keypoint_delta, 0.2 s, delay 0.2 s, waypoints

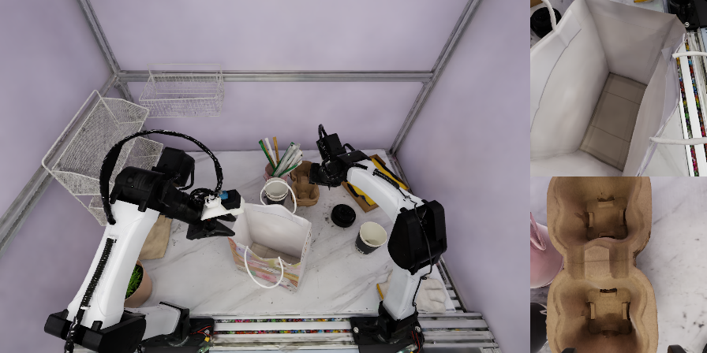R 192 718 572, -12 87 48, 99 16 -5, 46. L -80 544 289, 71 70 1, -3 5 -100, 30. Camera 876, 0 78 63, 100 0 0

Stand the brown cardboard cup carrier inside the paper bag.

R500500500505501501496498501 L501488516518484517506487517
